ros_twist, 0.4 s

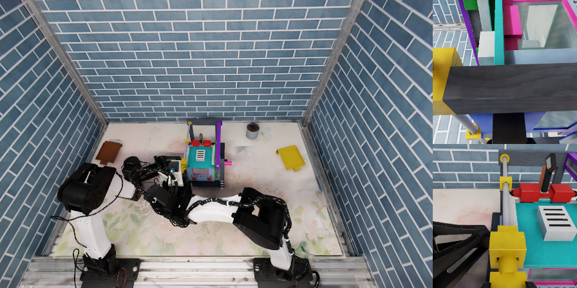R 305 60 171, 96 -3 -27, -3 -100 3, 26. L 391 93 129, 47 -88 -2, 0 3 -100, 22. Camera -120 -86 875, 63 1 -78, 0 -100 -2

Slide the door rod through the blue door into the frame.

right_twist: {linear: {x: 0.000, y: 0.000, z: 0.000}, angular: {x: 0.00, y: 0.00, z: 0.00}}
right_gripper: {position: 0.023}
left_twist: {linear: {x: -0.001, y: -0.001, z: 0.000}, angular: {x: 0.00, y: -0.01, z: 0.00}}
left_gripper: {position: 0.036}
